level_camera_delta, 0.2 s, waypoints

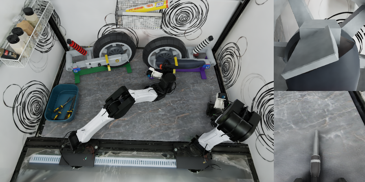R 471 872 392, 15 59 79, 98 0 -19, 37. L 177 739 603, 7 3 100, 2 -100 2, 57. Camera 886, 0 87 49, 100 0 0

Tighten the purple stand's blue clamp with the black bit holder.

R493514492499500502499 L500500500500500500460
